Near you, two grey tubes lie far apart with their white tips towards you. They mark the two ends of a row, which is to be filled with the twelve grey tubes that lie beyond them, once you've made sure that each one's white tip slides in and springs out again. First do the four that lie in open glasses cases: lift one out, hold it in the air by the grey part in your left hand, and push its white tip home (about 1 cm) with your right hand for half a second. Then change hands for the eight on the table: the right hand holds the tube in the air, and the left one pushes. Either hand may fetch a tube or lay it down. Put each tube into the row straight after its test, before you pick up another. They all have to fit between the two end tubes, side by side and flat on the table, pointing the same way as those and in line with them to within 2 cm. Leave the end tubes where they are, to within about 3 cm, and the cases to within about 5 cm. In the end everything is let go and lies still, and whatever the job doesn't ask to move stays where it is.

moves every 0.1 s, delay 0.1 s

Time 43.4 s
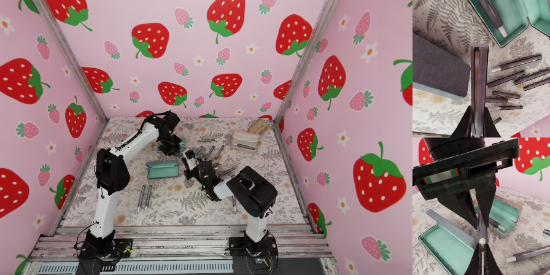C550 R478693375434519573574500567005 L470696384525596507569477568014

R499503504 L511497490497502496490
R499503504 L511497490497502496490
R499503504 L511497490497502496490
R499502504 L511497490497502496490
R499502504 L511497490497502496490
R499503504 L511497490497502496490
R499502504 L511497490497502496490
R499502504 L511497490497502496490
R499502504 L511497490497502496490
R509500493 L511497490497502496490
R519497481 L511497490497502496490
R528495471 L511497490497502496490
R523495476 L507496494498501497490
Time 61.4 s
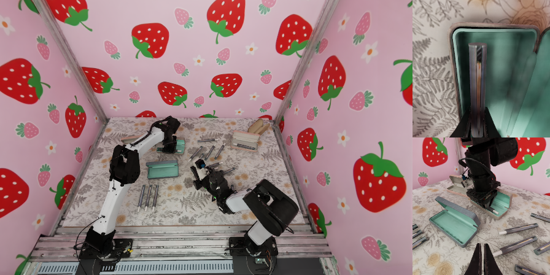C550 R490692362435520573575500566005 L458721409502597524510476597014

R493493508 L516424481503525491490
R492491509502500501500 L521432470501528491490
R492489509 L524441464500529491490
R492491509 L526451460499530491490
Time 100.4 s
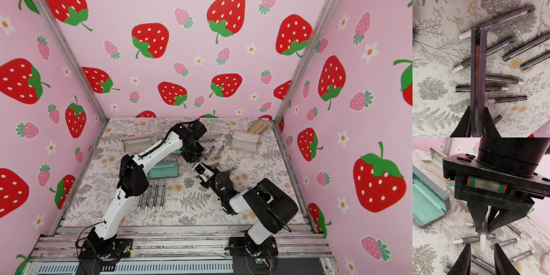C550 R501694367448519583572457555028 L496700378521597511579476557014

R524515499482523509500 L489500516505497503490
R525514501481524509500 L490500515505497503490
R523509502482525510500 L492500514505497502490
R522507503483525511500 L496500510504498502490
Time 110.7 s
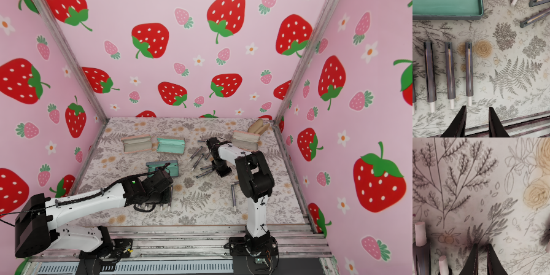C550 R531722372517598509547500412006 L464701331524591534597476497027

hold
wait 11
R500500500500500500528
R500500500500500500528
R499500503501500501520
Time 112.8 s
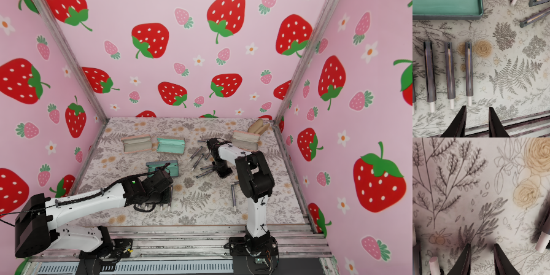C550 R531722371518598509547499412028 L464701331524591534597476496027

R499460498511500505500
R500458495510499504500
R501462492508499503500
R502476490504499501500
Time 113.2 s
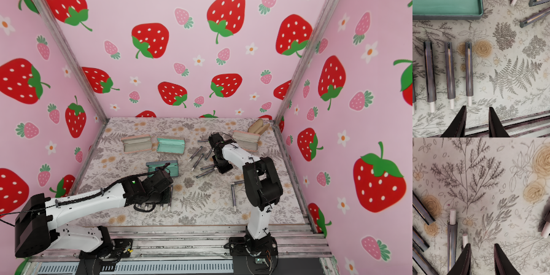C550 R529710375511597523546516413028 L464701331524591534597476496027

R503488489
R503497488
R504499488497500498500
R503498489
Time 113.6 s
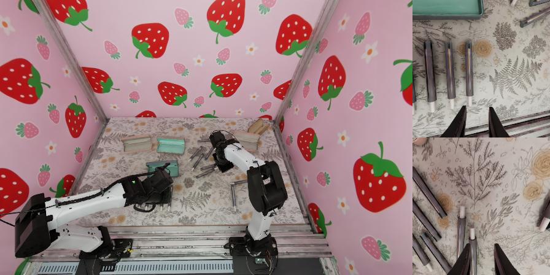C550 R529706375509596528546520414028 L464701331524591534597476496027

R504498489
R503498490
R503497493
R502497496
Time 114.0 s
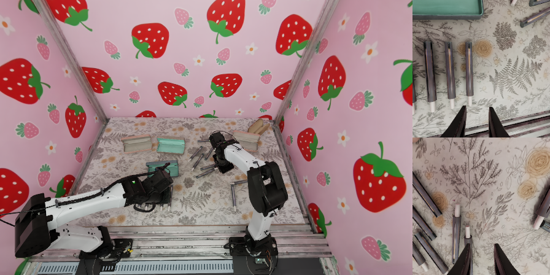C550 R530706373510596525547518413028 L464701331524591534597476496027

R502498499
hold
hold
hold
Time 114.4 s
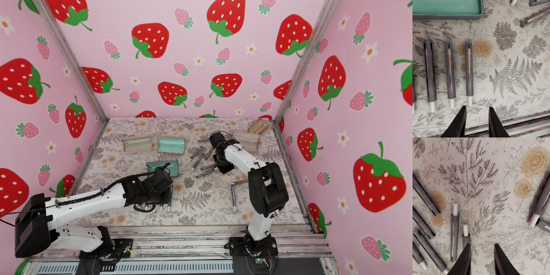C550 R530706372510596525547518413028 L464701331524591534597476496027

R514499494500504503500
R527497487500507506500
R530495485500508507500
R531492488501509509500
R525494489501508510500
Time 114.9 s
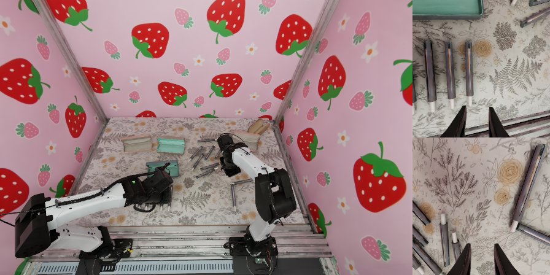C550 R538705367509597524539519410028 L464701331524591534597476496027

R523498487499506509500
R516498491500504508500
R511501494500502507500
R509505494499502507500
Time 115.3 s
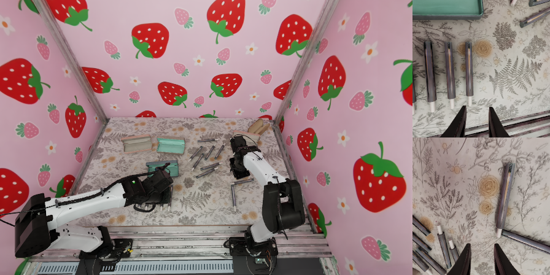C550 R547703363505597524529522407028 L464701331524591534597476496027

R508506496499502507500
R507505498500501506500
R504503499501500506500
R504503500501500505500
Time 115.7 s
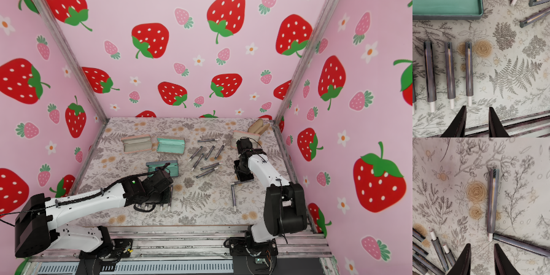C550 R551705360502598521524520405028 L464701331524591534597476496027

R504502501502500505500
R505503501502501505500
R503502502502500504500
R500501504502499504500
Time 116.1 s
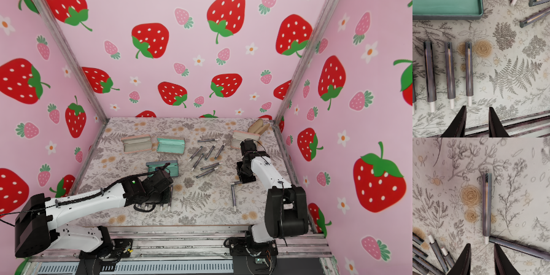C550 R553706358500598521520521404028 L464701331524591534597476496027

R498500505502498503500
R498500505501498503500
R499500505501498502500
R499500505
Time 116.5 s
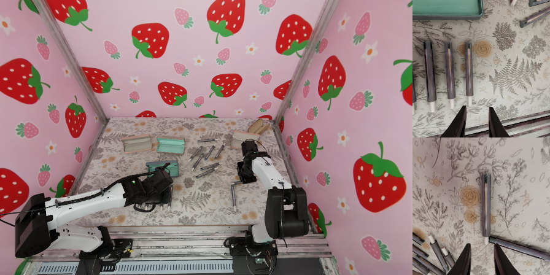C550 R553706358499598522520521404028 L464701331524591534597476496027

R499500504
R498500504
R499500503
hold
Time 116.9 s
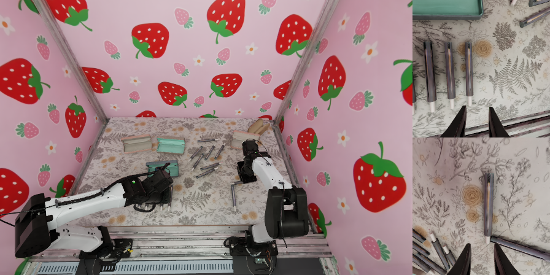C550 R553706359497597523521523405028 L464701331524591534597476496027

hold
hold
R501513502495500500500
R501523503491500499500
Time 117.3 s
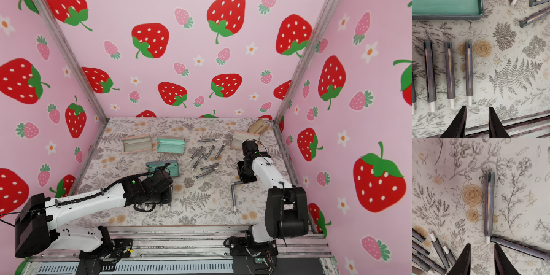C550 R553706359497598522521522405028 L464701331524591534597476496027

R501529503488500499500
R500519502492499499500
R500512502495499500500
R500509502496500500500
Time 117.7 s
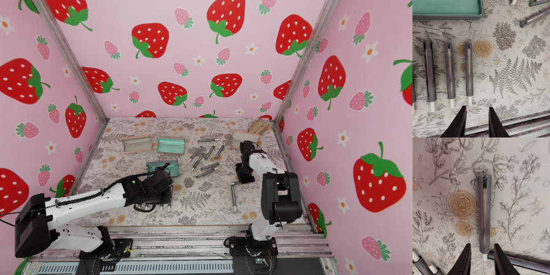C550 R553715360498599511522511403028 L464701331524591534597476496027

R500512502495500500500
R500513500494500500500
R500510499495500500500
R500508500496500499500
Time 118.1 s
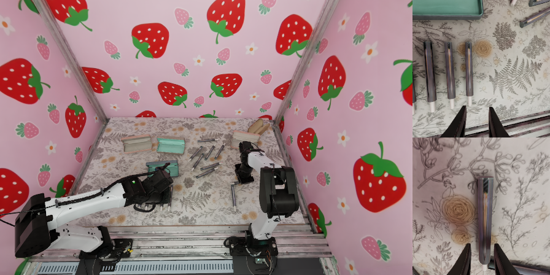C550 R553719360498600506522506403028 L464701331524591534597476496027

R500507500496500499500
R501508500496500499500
R501507499496500499500
R501504498
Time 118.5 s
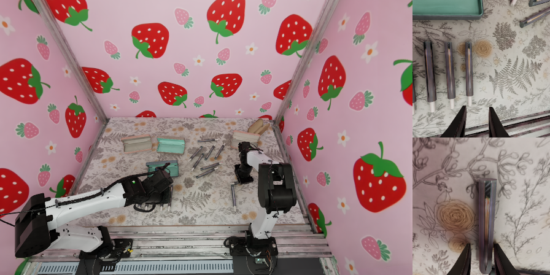C550 R553722360498600502522502403028 L464701331524591534597476496027

R501501498
hold
hold
R501500499499500499472
